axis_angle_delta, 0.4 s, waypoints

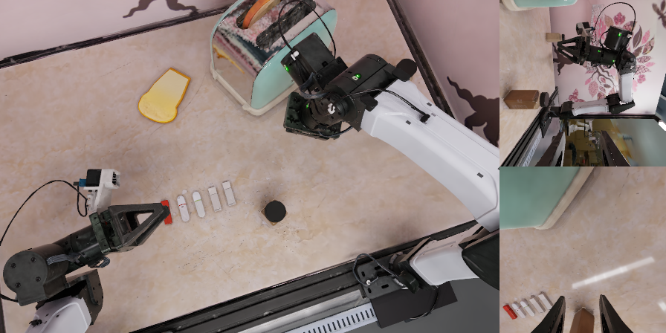R 346 -167 138, 18 10 -98, -46 -87 -17, 35. L 252 133 206, 14 -99 2, 1 2 100, 33. Camera 164 7 750, 21 -8 -97, -30 -95 1

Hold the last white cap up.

right position: -0.3 -0.3 0.6; rotation: 0.49 -0.83 -0.27 1.7; gripper: 3.5
left gripper: 3.4
